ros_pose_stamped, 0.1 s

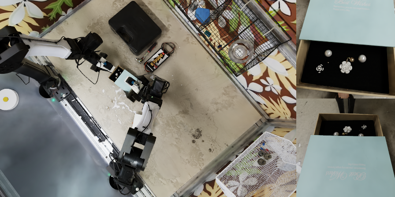R 305 39 25, -24 81 -54, 96 27 -2, 92. L 270 167 19, 23 -67 -71, -94 -33 0, 10. Camera 278 -135 924, 6 7 -100, 77 -63 0
right_pose: {position: {x: 0.3048, y: 0.0388, z: 0.0250}, orientation: {x: -0.533, y: -0.696, z: -0.284, w: 0.389}}
right_gripper: {position: 0.0916}
left_pose: {position: {x: 0.2701, y: 0.1668, z: 0.0193}, orientation: {x: 0.754, y: -0.534, z: 0.310, w: 0.222}}
left_gripper: {position: 0.0102}

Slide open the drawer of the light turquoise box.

right_pose: {position: {x: 0.3035, y: 0.0386, z: 0.0246}, orientation: {x: -0.531, y: -0.698, z: -0.283, w: 0.389}}
right_gripper: {position: 0.0894}
left_pose: {position: {x: 0.2582, y: 0.1841, z: 0.0172}, orientation: {x: 0.752, y: -0.540, z: 0.303, w: 0.225}}
left_gripper: {position: 0.0080}
